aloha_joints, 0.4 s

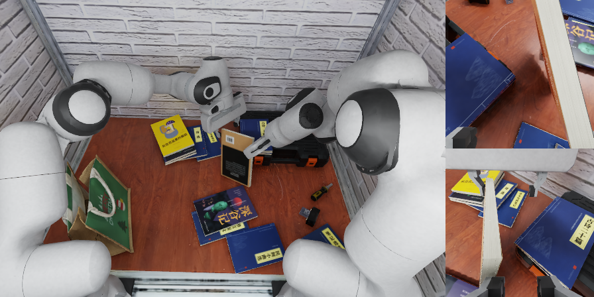R joints 162 -11 -162 -129 -138 202 145, 469 -188 210, 40 31 -86, 66 -75 4, 26. L joints 10 53 -51 -87 23 117 141, 574 -72 167, -25 -21 -95, -66 75 0, 76. Camera -115 -40 891, 63 -1 -78, 1 -100 3
[0.166, 0.925, -0.899, -1.518, 0.408, 2.043, 2.461, 0.98, 2.829, -0.193, -2.824, -2.243, -2.404, 3.526, 2.533, 0.34]

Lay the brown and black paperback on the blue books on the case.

[0.098, 0.980, -0.895, -1.433, 0.398, 2.014, 2.436, 0.99, 2.747, -0.344, -2.698, -2.140, -2.582, 3.513, 2.676, 0.33]
